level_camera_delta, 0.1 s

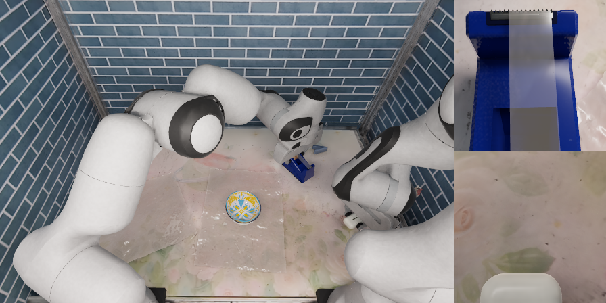R 411 789 394, -11 98 -18, -46 11 88, 37. L 251 750 625, 0 100 0, -83 0 -56, 57. Camera 863, 0 76 66, 100 0 0

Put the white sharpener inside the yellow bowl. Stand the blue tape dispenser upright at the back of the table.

R494494503499500500492 L500499502500500500494
